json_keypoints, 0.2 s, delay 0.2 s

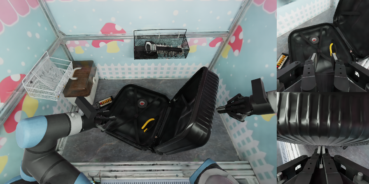R 364 -312 398, 28 58 -77, 90 -43 1, 1. L 363 177 363, 52 -53 -67, -72 -70 0, 32. Camera 82 46 880, 63 -1 -78, -2 -100 -1
{"right": {"points": [330.2, -381.5, 489.5, 354.1, -307.5, 397.5, 373.3, -316.5, 397.7]}, "left": {"points": [301.3, 241.1, 444.1, 344.8, 159.4, 363.4, 381.9, 195.5, 363.4]}}

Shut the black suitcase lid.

{"right": {"points": [332.9, -374.5, 490.6, 345.9, -295.6, 398.4, 385.8, -314.4, 398.5]}, "left": {"points": [301.3, 240.5, 443.9, 356.0, 169.9, 363.1, 370.3, 183.8, 363.1]}}
